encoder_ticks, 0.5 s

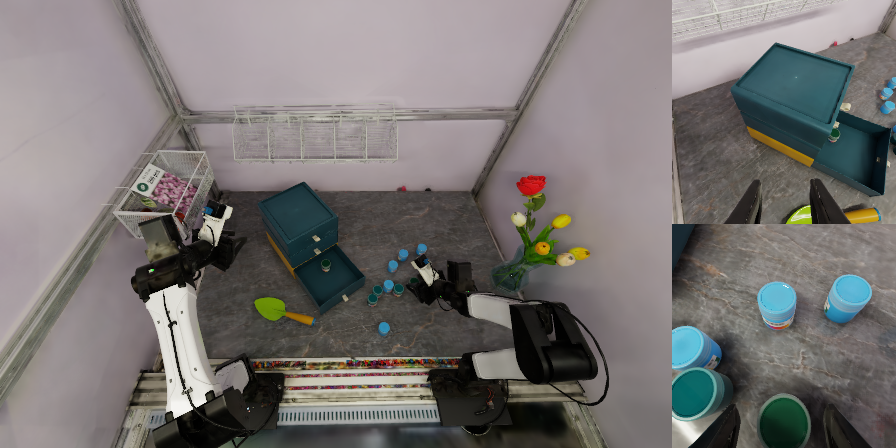R joints 4 79 21 10 -26 -27, 299 -215 38, 57 47 -67, 63 -78 -1, 53. L joints 26 59 73 -57 45 34, 281 306 330, 75 -42 -51, -48 -88 1, 34. Camera -126 70 891, 62 -2 -78, -2 -100 1
2088,2952,2290,2157,1753,1744,53,2344,2723,2875,1396,2558,2438,34

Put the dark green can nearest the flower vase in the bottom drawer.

2087,2980,2285,2190,1752,1743,54,2344,2723,2875,1396,2558,2438,34
